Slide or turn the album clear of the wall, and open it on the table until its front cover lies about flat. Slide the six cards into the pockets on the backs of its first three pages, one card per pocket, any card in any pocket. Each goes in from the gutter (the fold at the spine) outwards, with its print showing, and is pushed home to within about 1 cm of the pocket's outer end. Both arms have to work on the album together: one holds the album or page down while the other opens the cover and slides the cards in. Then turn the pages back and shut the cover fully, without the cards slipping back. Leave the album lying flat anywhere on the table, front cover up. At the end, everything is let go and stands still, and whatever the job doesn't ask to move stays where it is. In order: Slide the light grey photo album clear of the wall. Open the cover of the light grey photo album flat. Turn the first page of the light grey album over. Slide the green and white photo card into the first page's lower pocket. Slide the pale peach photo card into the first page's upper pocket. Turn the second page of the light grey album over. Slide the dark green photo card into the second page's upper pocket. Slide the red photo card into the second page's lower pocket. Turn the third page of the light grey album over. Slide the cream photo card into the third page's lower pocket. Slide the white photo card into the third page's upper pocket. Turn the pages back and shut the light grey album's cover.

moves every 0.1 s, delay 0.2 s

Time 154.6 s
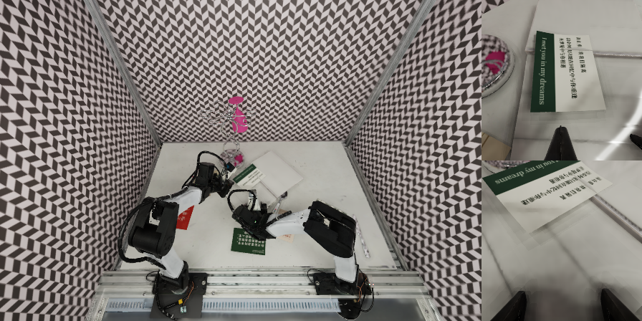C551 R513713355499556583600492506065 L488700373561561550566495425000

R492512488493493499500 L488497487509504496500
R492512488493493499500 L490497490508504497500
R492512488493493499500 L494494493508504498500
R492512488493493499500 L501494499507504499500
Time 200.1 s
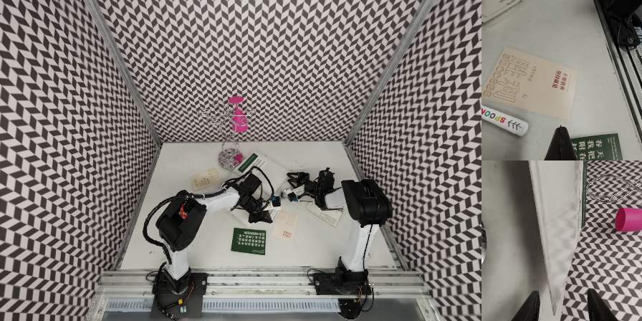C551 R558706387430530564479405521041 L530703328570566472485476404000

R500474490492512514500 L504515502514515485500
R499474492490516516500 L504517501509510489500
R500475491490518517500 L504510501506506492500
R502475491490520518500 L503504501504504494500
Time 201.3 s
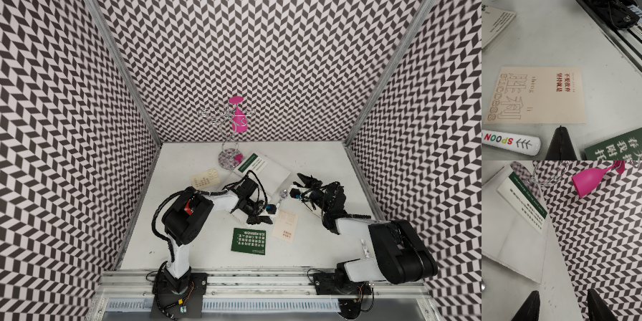C551 R559682370450520584530413538041 L531709328577557470464498407000

R511506475485524518500
R511510474485524517500
R513513473485525517495
R514515473485525516495
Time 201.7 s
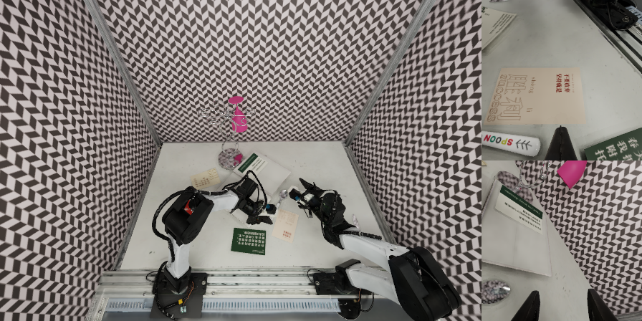C551 R558679361461520590552424539041 L532709328577556469464499407000

R515518472485526516500
R515519472485527515500
R516522472485527515500
R517522472486528514500
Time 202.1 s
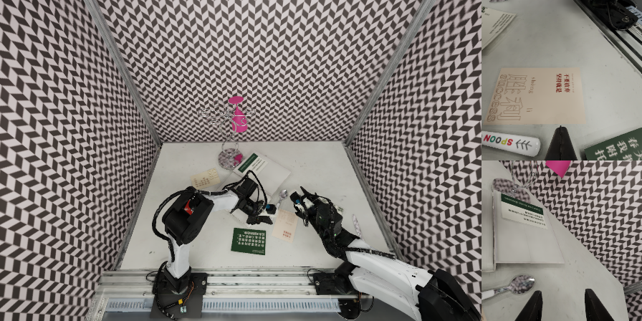C551 R557678351471524593571440537036 L532709328577556469464499407000

R518519473487528515500
R517514474489528515500
R516510476491529516500
R515511476492529516500
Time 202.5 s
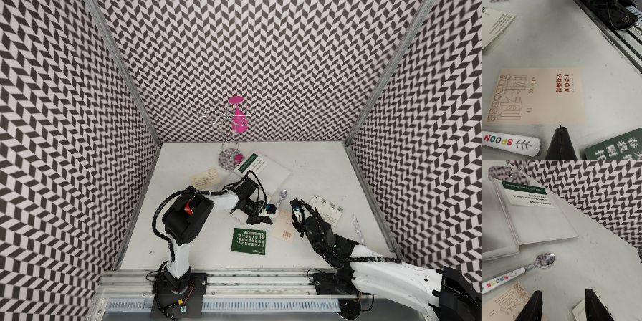C551 R556685340484535592584456532036 L532709328577556469464498407000

R514515477492528515500
R515518478492528515500
R515519479493528515500
R514518480494527516500
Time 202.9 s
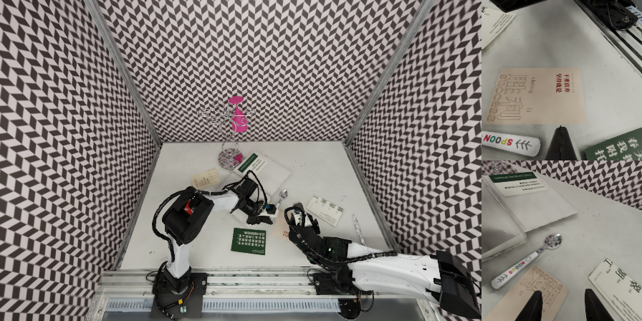C551 R555690332496545589595474517036 L532709328577556469464498407000

R512518483495526516500
R511520485496525515500
R508520488495523515500
R505520490495520513500
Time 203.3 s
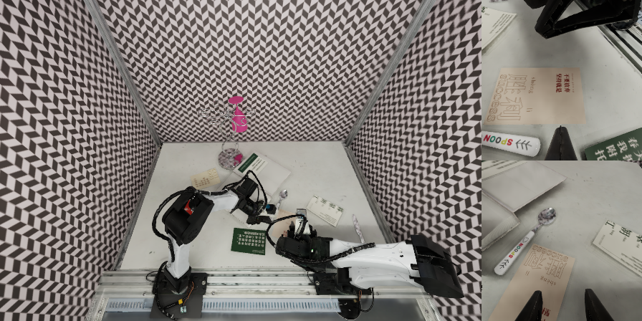C551 R556697325508554584599491496036 L532709328577556469464498407000

R503517493496516511500
R502514495496513508500
R502512497497510506500
R501509499497508504500
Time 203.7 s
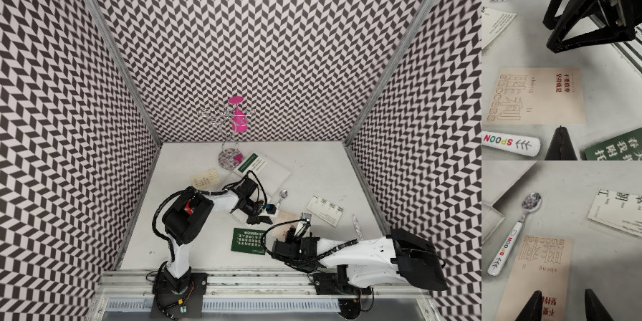C551 R557704322515561578597505477036 L532709328577556469464498407000

R500509500498506502500
R500508501498506502500
R500508501499506502500
R501506501499505501500
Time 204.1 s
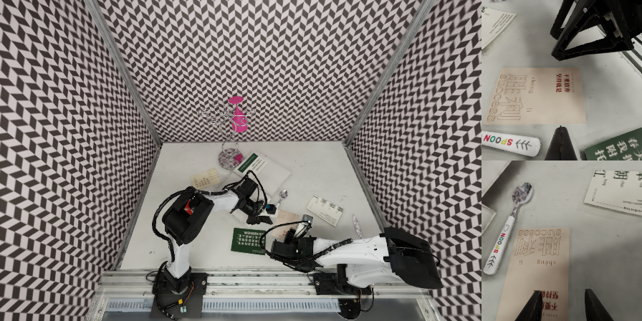C551 R556708321516565574595511470036 L532709328577556469464498407000

R501504502500503499500
R502502502
R503500502501501497500
R503500502501501496500
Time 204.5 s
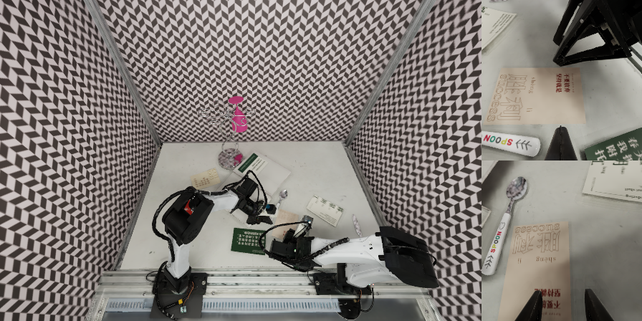C551 R556710321516567573593515466036 L532709328577556469464498407000

R504500502501500495500
R504499502501500495500
R504498502501500496500
R503497502501500497500
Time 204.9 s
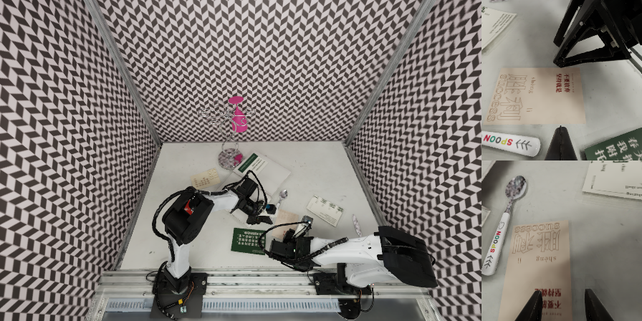C551 R556710320516567572592515465036 L532709328577556469464498407000

R503498502501500497500
R503498502501500497500
R503498501
R502498501
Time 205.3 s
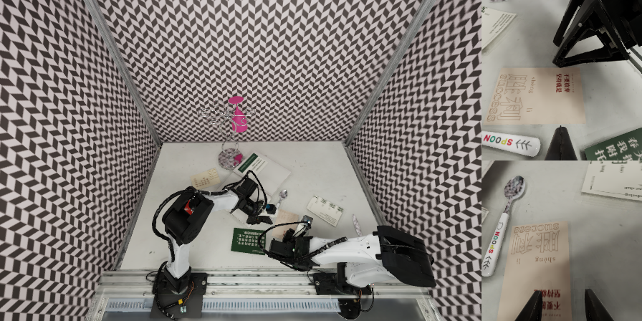C551 R556710321518567572592514465036 L532709328577556469464498407000

R501498501
hold
hold
hold
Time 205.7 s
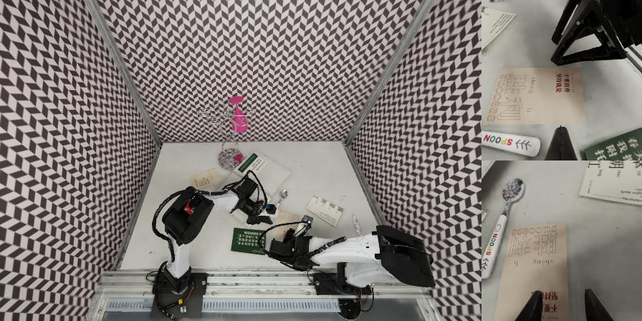C551 R557710321519566573593512465036 L531709328577556469464498407000

hold
R496515499 L501511501
R493529499 L501522502
R493530499 L501523502
R495521499 L501519501
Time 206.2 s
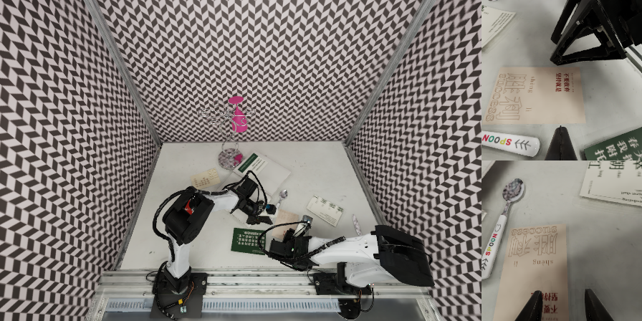C551 R556711321520566573593511465036 L532710328576556469464498407000

R495509499501501505500 L501512502
R494509499501501505500 L501509502503500498500
R496513499500500503500 L500511501
R495515500 L500511500
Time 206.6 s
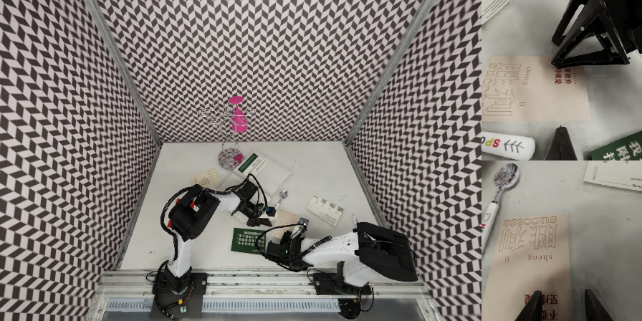C551 R555717321521566572593510465036 L532716329576557468464496407000

R495514500 L501511500
R491510502 L504512498
R486509502 L505513496
R482508502498500503500 L505515495
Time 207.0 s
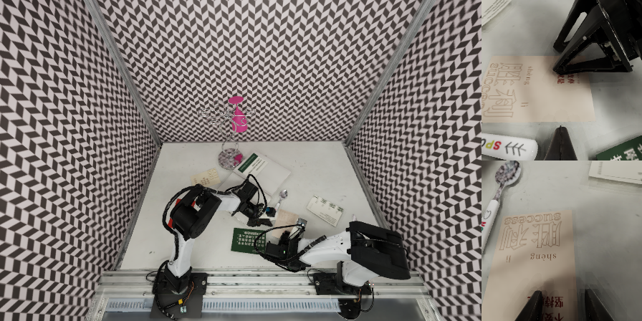C551 R554718322520564574593511465036 L532717329577555469463499407000

R480507501497500504500 L504514494
R484506500496501505500 L503515493498499503500
R488505499496501504500 L501515492498499504500
R493505497496501503500 L499515491497499504500
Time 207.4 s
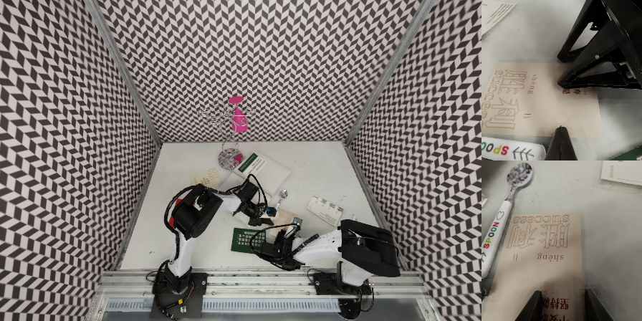C551 R550718324521563575593510466036 L534718330579554471464502407000

R496505497496500502500 L498515491497500505500
R499505496496500502500 L498515491497500505500
R500505496496500501500 L497515491497500505500
R501504496496500501500 L497515491497500504500
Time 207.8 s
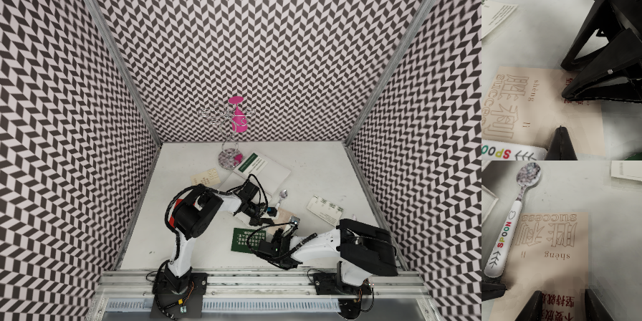C551 R547718325519563575593512466036 L535718331579554471464503407000

R501503495496500501500 L496514491496500504500
R502502495496501502500 L496514491496500505500
R502501495496501502500 L495514490495500505500
R502497495496501502500 L495514490495500505500
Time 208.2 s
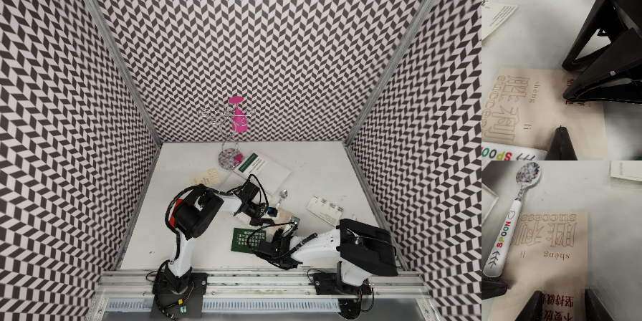C551 R548718325520563575593512466036 L535718331579554472464504407000

R501493495497501503500 L495514491495500505500
R498486496499500509500 L495514491495500505500
R496480497501500515500 L495514490495500505500
R496480497504500520500 L495514490495500505500
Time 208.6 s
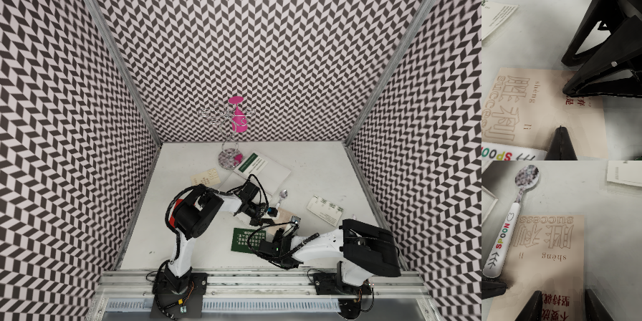C551 R548716324520563575593511466036 L535718331579554472464504407000

R497485497505500522500 L495514490495500505500
R496489498506500523500 L495514491495500505500
R491488500508500525500 L495514491495500505500
R486486502507500523500 L495514491495500505500
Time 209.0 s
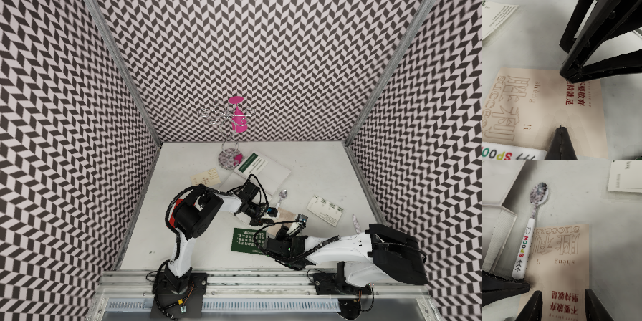C551 R548709325509562578590529466036 L535718331579554472464504407000

R483486504507500520500 L495514490495500505500
R485491503505500514478 L495514491495500505500
R490496501503500509478 L495514491495500505500
R495499499501499506488 L495514491495500505500
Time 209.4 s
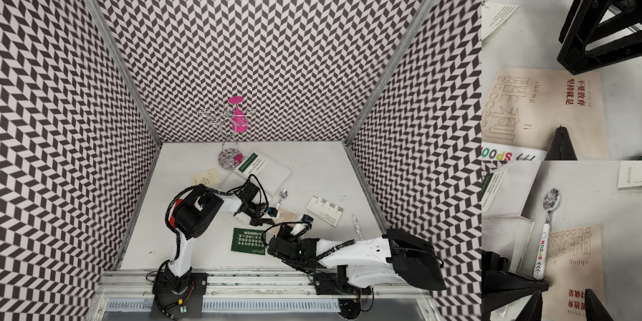C551 R546705325499558582583546469031 L535718331579554472464504407000

R497500499501499505500 L495514491495500505500
R497501498501499504500 L495514490495500505500
R497501498500499504500 L495514491495500505500
R497501499500499503486 L495514491495500505500
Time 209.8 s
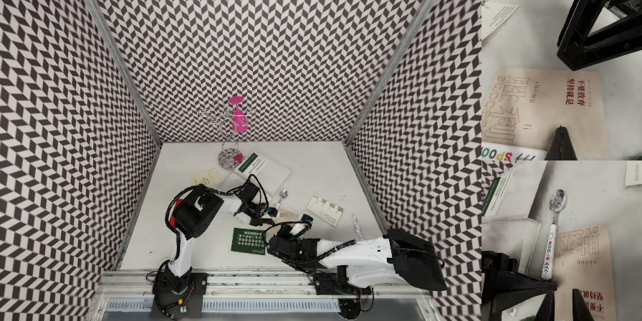C551 R545704326497556583581550469014 L535718331579554472464504407000

R498500499500500503486 L495514490495500505500
L495514490495500505500
L495514490495500505500
L495514490495500505500
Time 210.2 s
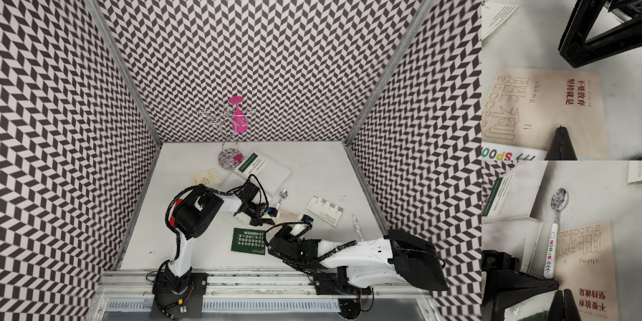C551 R544704326495556583580552470000 L535718331579554472464504407000

L495514491495500505500
R500483500 L488494494495500505500
R500465500 L480474497495500505500
R499466500 L481474497496500505500
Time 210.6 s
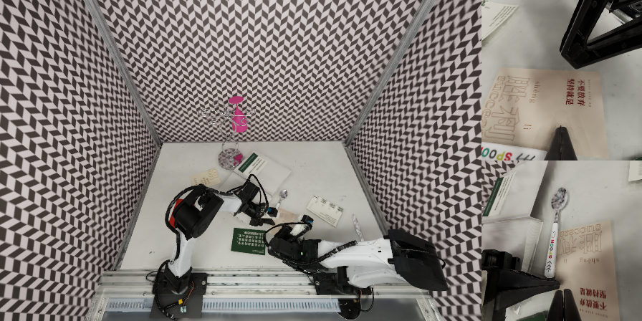C551 R544704326495556583579553470000 L535718331579554472464504407000

R499478500 L486475497498500502500
R504497498498500495500 L495477503
R505503498498500494500 L499479506504500496500
R502502499499500496500 L501478507505500496500
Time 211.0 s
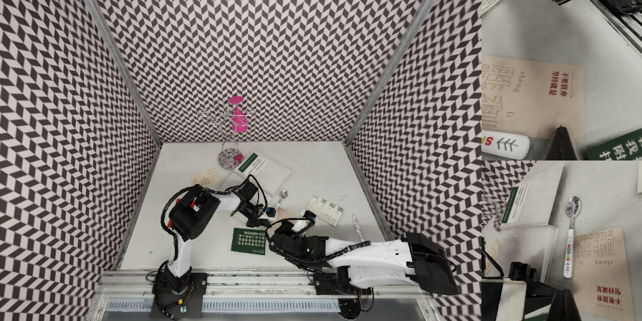C551 R543695326492554584577557470000 L531717327575558467464493407000

L501478508506501495500
R498499500 L502480508506501495500
R498498501 L502486507504501496500
R498498501 L503492504502500497500
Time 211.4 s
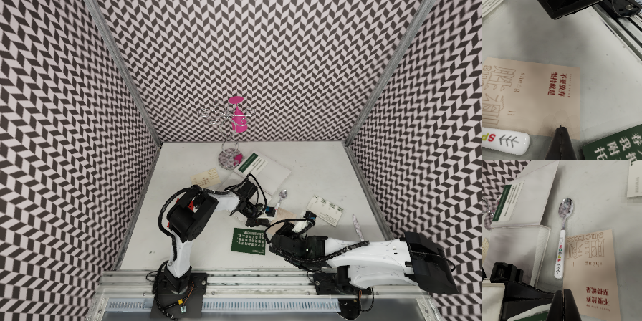C551 R544696325495556583580552469000 L530714328575558468464494407000

L502497501
L501498499
L501498499
L501498499
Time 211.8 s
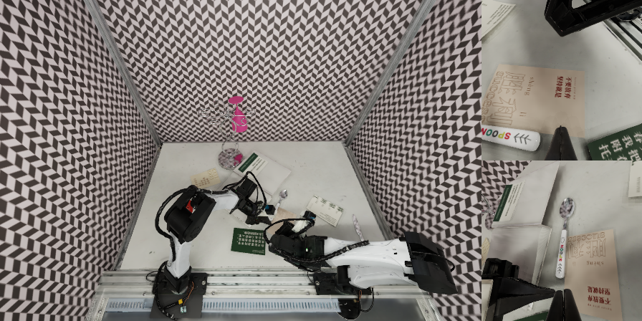C551 R544696325495556583580552470000 L530712329576557469464498407000

hold
hold
hold
L500501498
L499501498
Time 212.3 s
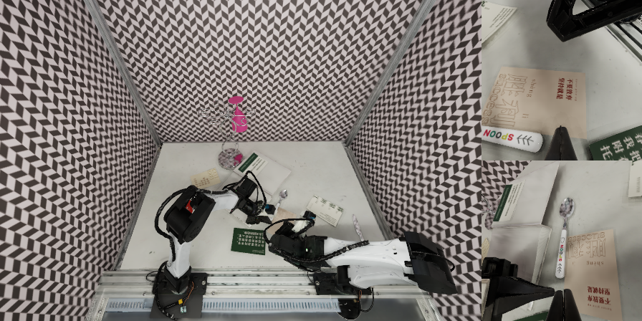C551 R544696325495556583580552470000 L531711330577557470464499407000

L499502498
hold
hold
hold
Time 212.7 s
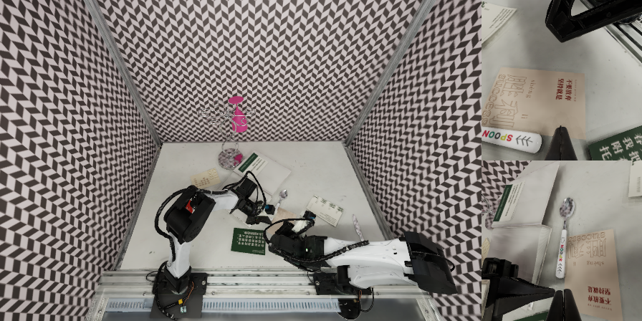C551 R544696325495556583580552470000 L531712329577556469464499407000

hold
R500500501498493496500
R500501501496487492500
R501502502494482490514
R502506502493479488508
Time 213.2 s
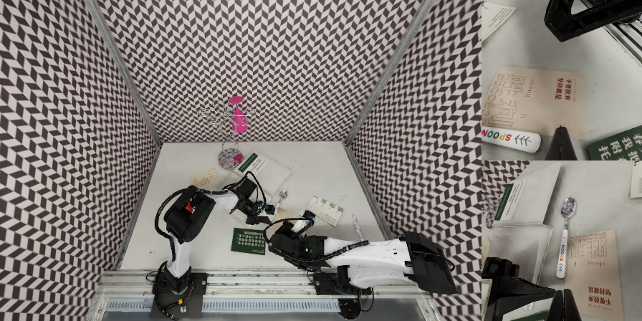C551 R543695326494556583581551471000 L531712329577556469464498407000

R502512502492476485510
R501515502491474484500
R500516503491473485511
R499516503491473486508
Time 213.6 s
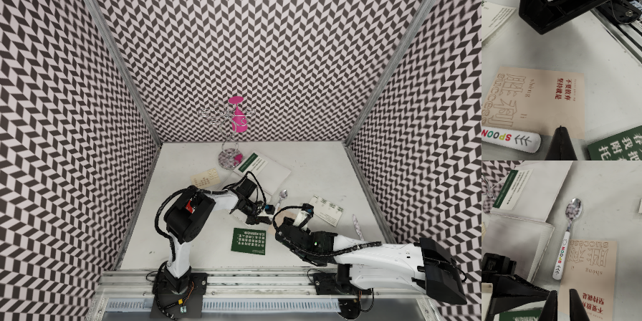C551 R545694329488561579589541482011 L531712329577556469464498407000

R497517503491472487512
R496517503492471487509
R496519502492471488512
R496520502492471488508
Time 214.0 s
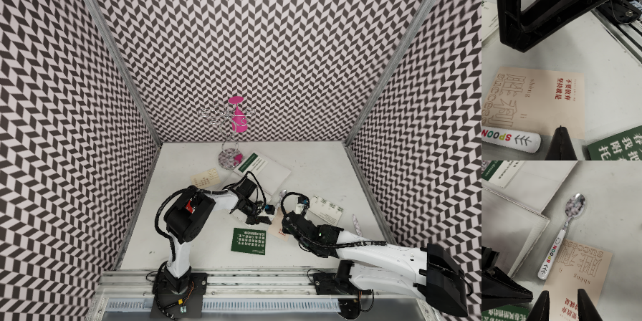C551 R547697332483569570597526498026 L531712329577556469464498407000

R495523501491471488510
R495524501491471488507
R492523500492471490500
R491520501493471491500
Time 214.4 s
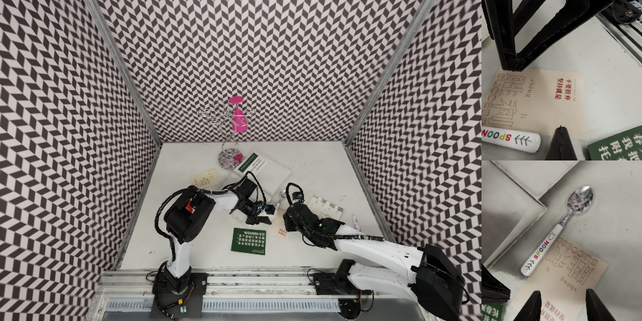C551 R550703335480577560598512517040 L531712329577556469464498407000

R489518501494472492500
R488518501494473493500
R487519500496479497500
R488520499498486501500
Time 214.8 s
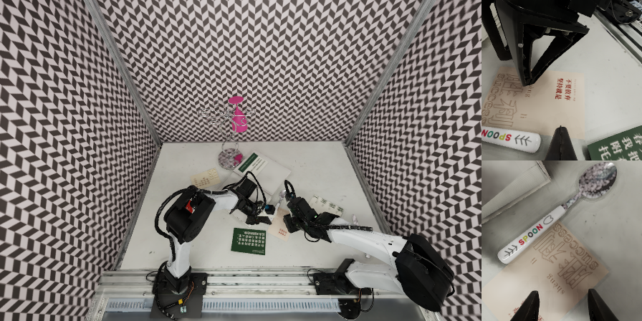C551 R551711336480586547592501538042 L531712329577556469464498407000

R489519499500491504500
R492520497500495504500
R494518496499496504500
R494514497499497504500
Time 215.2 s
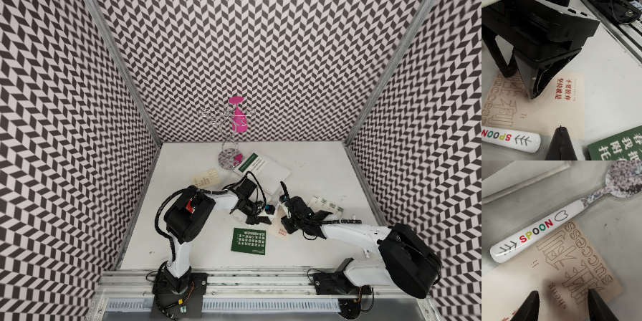C551 R550717337478588542587498550042 L531712329577556469464498407000

R503512492498493504500
R513512485497490502500
R521512480496487501500
R524512475495484499500
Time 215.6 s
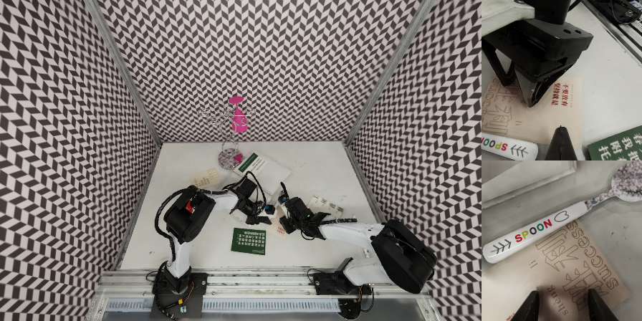C551 R548719339474585545586499552042 L531712329577556469464498407000

R523512473494482499500
R521512471494481499500
R520513469493480499500
R519513468493480499500
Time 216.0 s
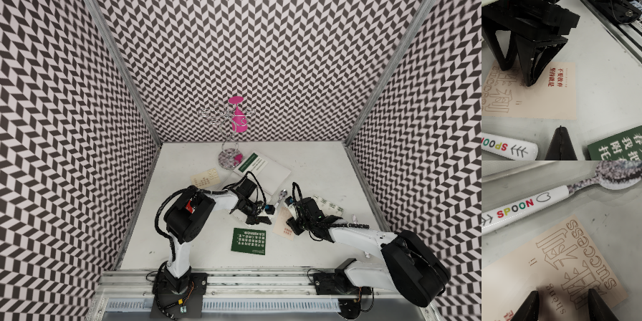C551 R556719338470584544581498559042 L531712329577556469464498407000

R512512471492484500500
R505512473492487500500
R499506475492491501500
R498501477492493501500
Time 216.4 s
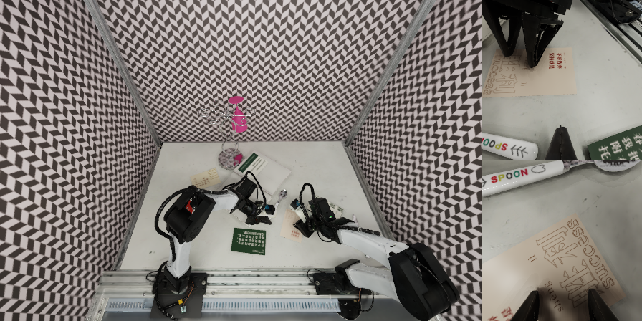C551 R562719335466585541573496568042 L531712329577556469464498407000

R499487478492495502500
R497473483493496502500
R495475488495497504500
R495485489496497504500
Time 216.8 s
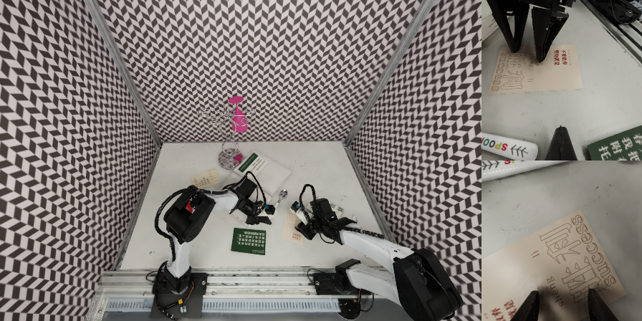C551 R563717332467587536570497571042 L531712329577556469464498407000

R496501485494497503500
R496504486494497503500
R495502490496497504500
R494501491497498504500
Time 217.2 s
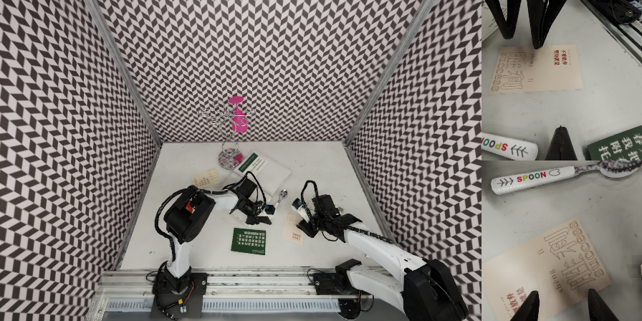C551 R563711332467587536570497572042 L531712329577556469464498407000

R495500493498498504500
R496500495498499503500
R498502496
R499503497
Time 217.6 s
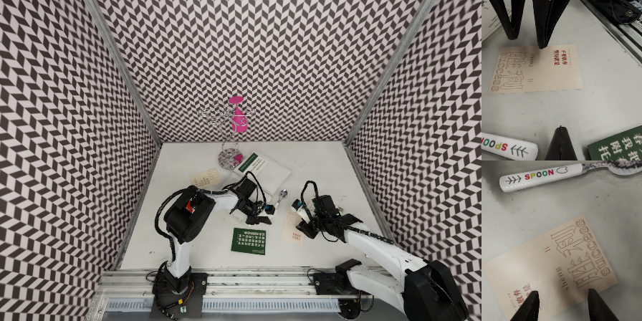C551 R562711330464587534568500573042 L531712329577556469464498407000

R500503498
R501502499
hold
hold
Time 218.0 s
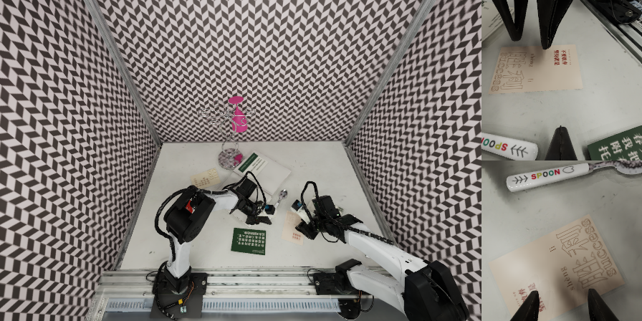C551 R562712329463587532568502573042 L531712329577556469464498407000

hold
R501493500502508501500 L504491500500494501500
R502485500504515503500 L507482499500488501500
R505480498506521503500 L513477499501482501500
R507479498506525503500 L522473500502479500500
R511484496505527502500 L527480503502477500500
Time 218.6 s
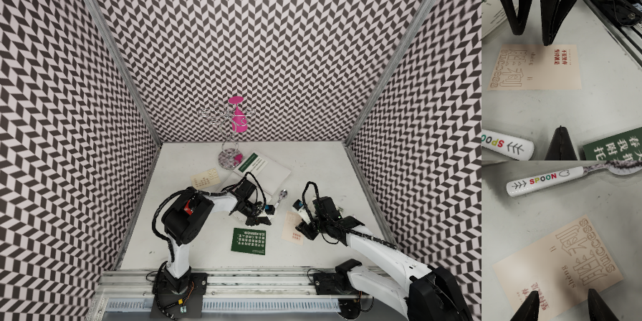C551 R561709329463585537573502569042 L531710328577557473469496405000

R515488495504529502500 L527488506502475500500
R517491494504530502495 L521496509502473501500
R518492494505531502495 L517499512502472500500
R519495494506532502495 L512502516503478498500
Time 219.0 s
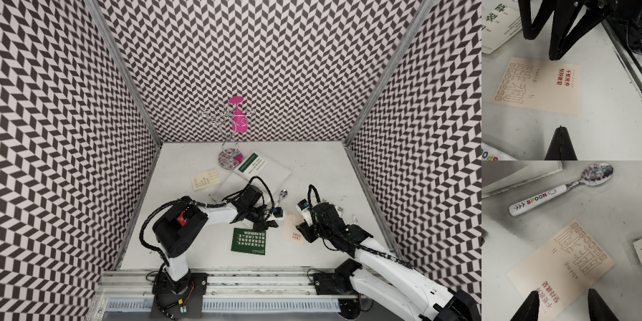C551 R561703326467581549585503553041 L537706324580559486485496401000

R520496495506533502500 L509505518504485497500
R521499496507534502500 L507501517504490497500
R521499498508534503500 L506501513503493498500
R520502499510535503500 L503503510502495499500
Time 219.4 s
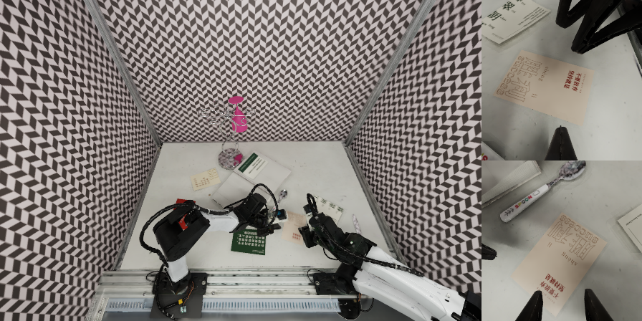C551 R563702322476578558595505532036 L540709324580560499502496400000

R519503500510535503500 L502504508502496500500
R516506502511535503500 L501505507502497500500
R515506505512533503500 L501505507502497500500
R513502507512527503500 L501505505
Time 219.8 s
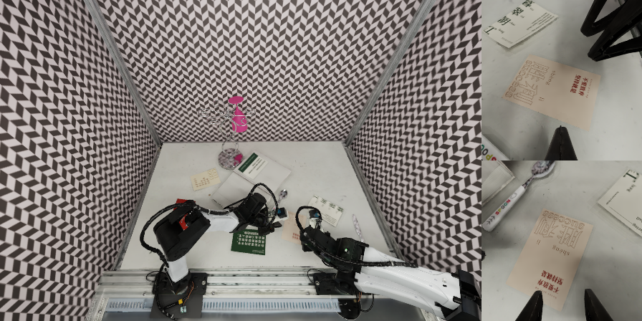C551 R565704318490576565600506507036 L541708326581558502504498400000

R510499509512522504500 L501502504
R507497509512518503500 L501500502
R504498508511515503500
R502498508510513502500
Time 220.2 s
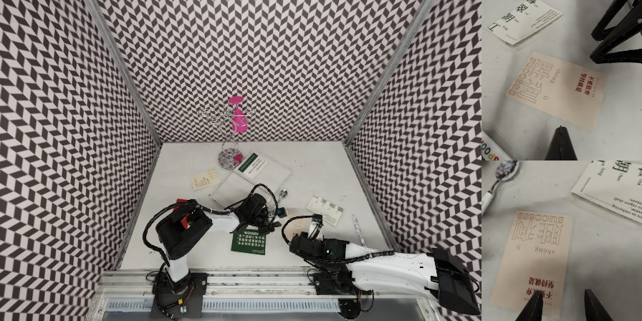C551 R567709318506573568599507484036 L541709327581558505507499400000

R500498509510512503500
R499495509510510503500
R498493508510507502500
R499490508509504501500
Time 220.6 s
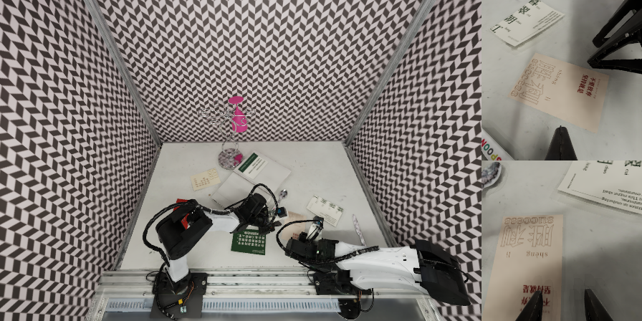C551 R568712318513572568596509473036 L541709327581558505507499400000

R499488508508502500500
R499488508508502499500
R500488508508501499500
R499490507506501499500
